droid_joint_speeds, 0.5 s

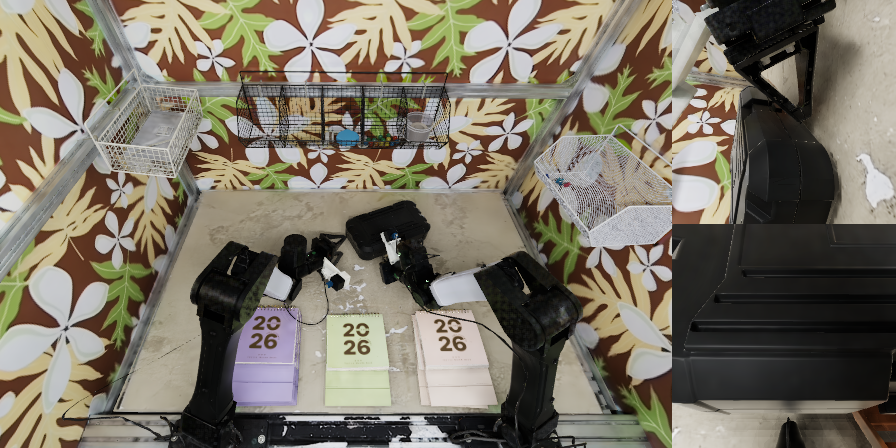R joints 27 117 52 30 4 2, 441 -89 22, 74 31 -59, 38 -92 0, 0. L joints -21 128 56 56 26 93, 465 46 53, 63 -73 -26, -25 14 -96, 60. Camera -45 62 795, 63 0 -78, 0 -100 0

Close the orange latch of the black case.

[0.00, 0.00, 0.00, -0.01, 0.00, 0.00, 1.00, 0.00, 0.00, 0.01, -0.01, 0.00, 0.00, 0.38]
